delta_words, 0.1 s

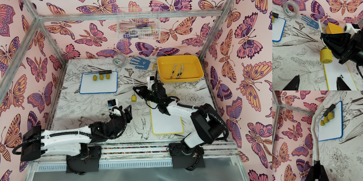R -14 794 481, -78 29 56, 39 92 6, 8. L -67 771 348, 31 35 88, 88 -46 -12, 58. Camera 974, -1 86 51, 100 1 0

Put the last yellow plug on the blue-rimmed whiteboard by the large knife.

R left 4 up 24 tipaway 3 ccw 1 tipleft 3 close 8 L right 15 up 12 near 2 tipaway 2 ccw 3 tipright 3
